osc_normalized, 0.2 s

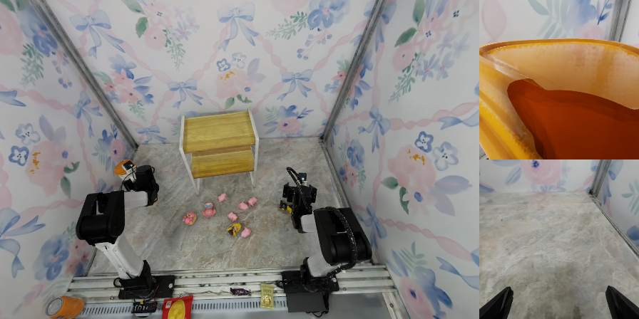R 375 -334 74, 88 -23 -41, -22 -97 7, 92. L 435 460 109, 54 79 -30, 78 -60 -17, 67. Camera -100 -71 892, 62 1 -78, -3 -100 -3

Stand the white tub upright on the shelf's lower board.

[0.000, 0.000, 0.000, 0.000, 0.000, 0.000, -1.00, -0.098, -0.132, 0.057, 0.046, 0.101, -0.005, -0.31]
